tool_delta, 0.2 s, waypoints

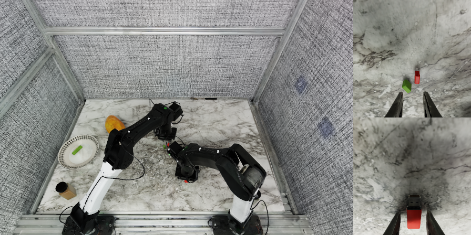R 49 879 341, 1 100 -1, 99 -1 -17, 33. L -53 836 531, 0 100 6, 98 1 -20, 24. Camera 893, 0 77 64, 100 0 0

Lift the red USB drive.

R500500500500500500499 L493503498500496500501
